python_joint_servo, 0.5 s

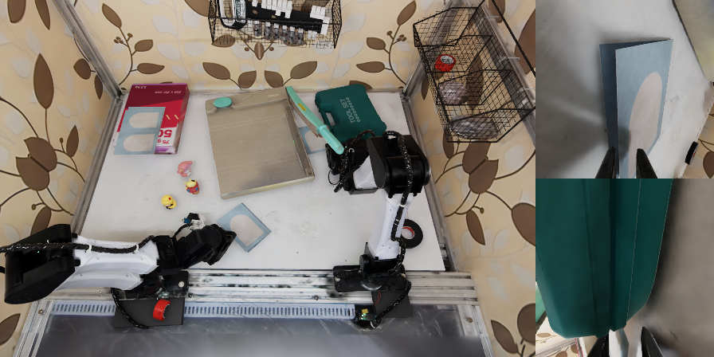R joints 2 117 36 51 -13 82, 439 -244 19, 84 26 -47, -45 -14 -88, 22. L joints -71 62 7 7 -17 -105, 129 87 32, 49 -52 -70, 46 -52 72, 13. Camera -185 -30 919, 50 0 -87, -3 -100 -2
right.servo_j([0.039, 2.043, 0.627, 0.896, -0.218, 1.428])
right.gripper.move(0.022)
left.servo_j([-1.233, 1.084, 0.124, 0.125, -0.297, -1.841])
left.gripper.move(0.013)

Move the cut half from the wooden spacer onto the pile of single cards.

right.servo_j([0.032, 2.028, 0.609, 0.975, -0.242, 1.440])
right.gripper.move(0.000)
left.servo_j([-1.239, 0.967, 0.206, -0.172, -0.274, -1.872])
left.gripper.move(0.017)
